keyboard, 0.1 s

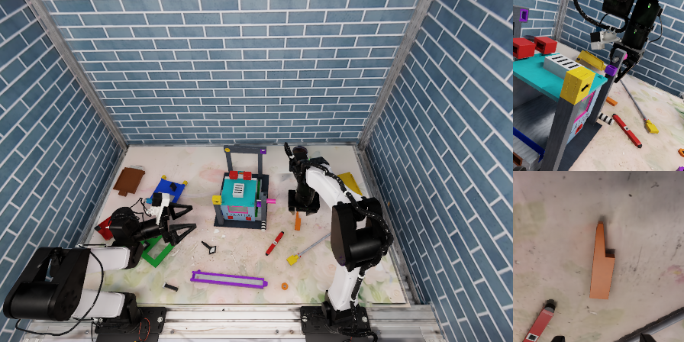R 145 785 441, -1 100 -1, 100 1 -9, 46. L -226 711 384, 94 4 35, 34 -34 -88, 94. Camera 875, -1 78 63, 100 2 0

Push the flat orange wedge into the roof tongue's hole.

R> f2 x1
